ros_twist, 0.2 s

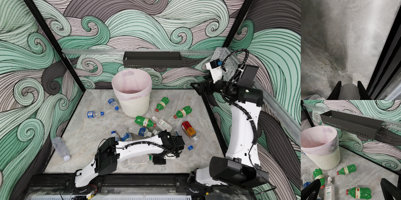R 392 -308 418, 77 53 -35, 57 -82 0, 94. L 121 -95 61, -2 17 -99, -100 -4 1, 28. Camera -59 -63 801, 65 0 -76, 0 -100 0

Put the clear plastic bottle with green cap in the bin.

right_twist: {linear: {x: 0.000, y: 0.000, z: 0.000}, angular: {x: 0.00, y: 0.00, z: 0.00}}
right_gripper: {position: 0.094}
left_twist: {linear: {x: -0.001, y: -0.002, z: 0.001}, angular: {x: 0.00, y: 0.00, z: 0.00}}
left_gripper: {position: 0.017}
